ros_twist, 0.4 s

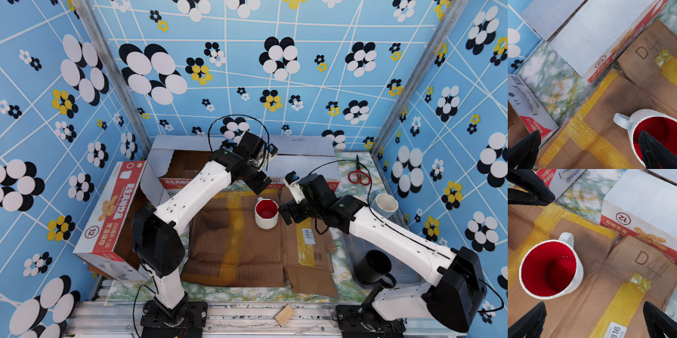R 301 -65 197, 55 36 -75, 55 -84 0, 92. L 390 60 241, 50 -27 -82, -70 -68 -21, 92. Camera -124 62 886, 64 1 -76, 2 -100 1

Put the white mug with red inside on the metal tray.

right_twist: {linear: {x: -0.008, y: 0.043, z: -0.003}, angular: {x: -0.01, y: 0.02, z: 0.12}}
right_gripper: {position: 0.093}
left_twist: {linear: {x: 0.185, y: 0.052, z: -0.086}, angular: {x: 0.10, y: -0.66, z: -0.91}}
left_gripper: {position: 0.093}
